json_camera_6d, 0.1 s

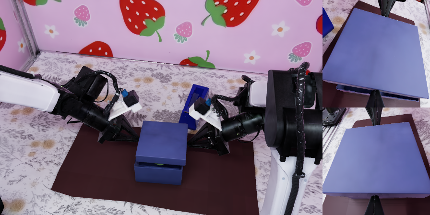R 84 96 788, -87 37 33, 7 -56 83, 0. L -73 82 795, 81 49 33, 4 51 -86, 0. Camera 714, 1 -72 -70
{"right": {"position": [0.084, 0.096, 0.788], "rotation": [-0.490, -0.743, -0.456, 0.073, -0.557, 0.828], "gripper": 0.000}, "left": {"position": [-0.073, 0.082, 0.795], "rotation": [0.588, -0.709, -0.391, 0.040, 0.508, -0.861], "gripper": 0.000}}

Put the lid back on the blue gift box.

{"right": {"position": [0.083, 0.108, 0.798], "rotation": [-0.519, -0.736, -0.435, 0.043, -0.531, 0.847], "gripper": 0.000}, "left": {"position": [-0.057, 0.074, 0.769], "rotation": [0.540, -0.716, -0.443, -0.020, 0.515, -0.857], "gripper": 0.000}}
